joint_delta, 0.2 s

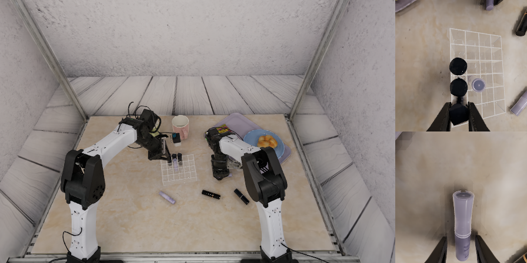R joints 23 123 90 -58 0 108, 369 -151 17, -1 0 -100, -100 -7 1, 34. L joints -21 121 103 -57 26 58, 411 74 106, 7 -49 -87, -99 -14 0, 19. Camera -129 -57 884, 66 0 -75, 0 -100 0

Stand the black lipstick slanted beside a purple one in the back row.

R501500502497499501501 L500504499505495488487
